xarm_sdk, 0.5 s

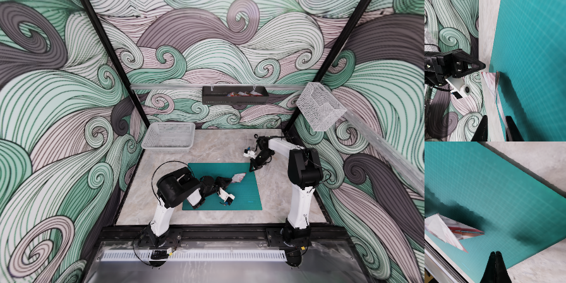R 345 -188 40, -24 40 -88, 43 -77 -47, 0. L 272 -45 45, 47 -84 -28, -15 24 -96, 19. Camera -58 59 800, 65 0 -76, 0 -100 0
right.set_servo_cartesian([344.6, -188.2, 40.1, -152.2, 0.6, 29.2])
right.set_gripper_position(0)
left.set_servo_cartesian([272.5, -44.8, 44.9, -106.5, -0.7, -150.5])
left.set_gripper_position(176)

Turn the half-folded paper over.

right.set_servo_cartesian([344.8, -188.2, 40.2, -152.2, 0.7, 29.1])
left.set_servo_cartesian([249.6, -5.8, 51.5, -120.5, -0.3, -150.7])
left.set_gripper_position(186)
